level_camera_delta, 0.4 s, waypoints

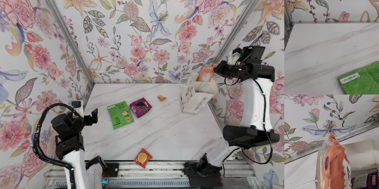R 437 391 519, -4 56 83, 91 37 -21, 5. L -316 540 327, 0 34 94, 100 0 0, 94. Camera 799, 0 77 64, 100 0 0

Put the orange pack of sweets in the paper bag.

R503620524465492512495 L500500500
